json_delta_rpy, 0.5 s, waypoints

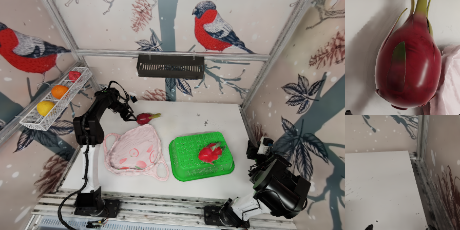R 335 -491 128, 98 -7 -20, -7 -100 -1, 44. L 522 241 91, 15 -60 -79, -85 -48 20, 90. Camera -55 -59 814, 64 4 -77, 6 -100 0

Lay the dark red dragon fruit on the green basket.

{"right": {"position": {"x": 0.0, "y": 0.1, "z": 0.1}, "rotation": {"roll": 0.0, "pitch": 0.0, "yaw": 0.1}, "grip": 0.49}, "left": {"position": {"x": 10.2, "y": -55.5, "z": -59.8}, "rotation": {"roll": 0.7, "pitch": -0.1, "yaw": -0.4}, "grip": 1.00}}
